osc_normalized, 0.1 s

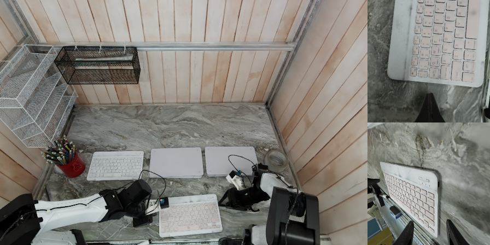R 155 -230 45, -1 67 -74, 2 -74 -67, 41. L 129 52 32, 8 -47 -88, -99 -16 -1, 0. Camera -119 -60 908, 63 -2 -78, -2 -100 0

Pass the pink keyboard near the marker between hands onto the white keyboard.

[0.002, 0.000, 0.004, 0.000, 0.000, 0.000, 0.12, 0.000, 0.000, 0.000, 0.000, 0.000, 0.000, 1.00]
